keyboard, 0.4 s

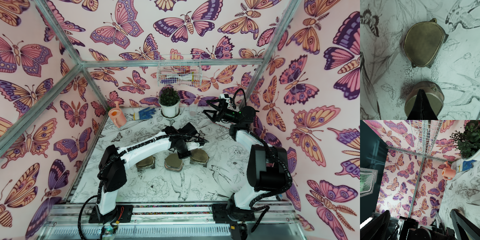R 136 470 472, -92 -12 37, -3 97 24, 95. L 31 686 318, 28 95 11, 24 4 -97, 0. Camera 798, -1 77 64, 100 1 0

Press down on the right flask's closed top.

L> d37 f10 w8 i1
